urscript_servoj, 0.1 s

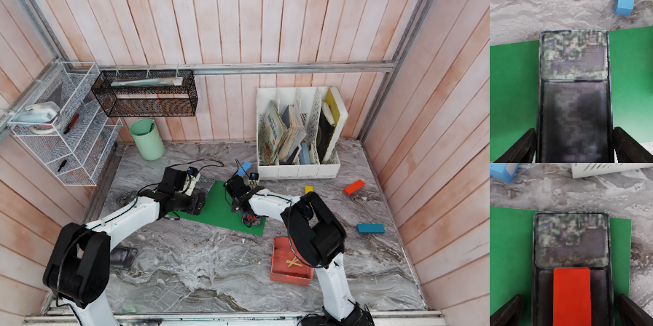R joints 33 120 78 -26 23 43, 418 -110 19, 49 -14 -86, -26 -97 2, 88. L joints -24 109 73 -20 1 2, 430 107 78, 50 -25 -83, -45 -89 0, 75. Camera -77 -55 889, 63 -4 -78, -9 -100 -2
servoj([0.5819, 2.0978, 1.3658, -0.4618, 0.3986, 0.7485]) # right
rq_move(4) # right
servoj([-0.4239, 1.8950, 1.2723, -0.3557, 0.0234, 0.0364]) # left
rq_move(41) # left

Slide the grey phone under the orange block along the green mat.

servoj([0.6186, 2.0865, 1.3571, -0.5109, 0.4030, 0.8202]) # right
rq_move(0) # right
rq_move(92) # left
